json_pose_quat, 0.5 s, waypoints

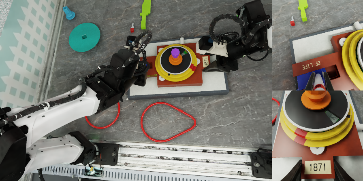R 318 -85 51, -2 71 -70, 100 3 -1, 50. L 302 140 75, 69 -18 -70, -24 -97 1, 11. Camera -1 3 712, 31 21 -93, 7 -98 -20
{"right": {"position": [0.318, -0.085, 0.051], "rotation": [0.278, -0.645, -0.661, -0.266], "gripper": 0.050}, "left": {"position": [0.302, 0.140, 0.075], "rotation": [0.050, 0.916, -0.108, 0.384], "gripper": 0.011}}

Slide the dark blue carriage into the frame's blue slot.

{"right": {"position": [0.318, -0.086, 0.051], "gripper": 0.009}, "left": {"position": [0.303, 0.126, 0.077], "rotation": [0.050, 0.915, -0.102, 0.388], "gripper": 0.009}}
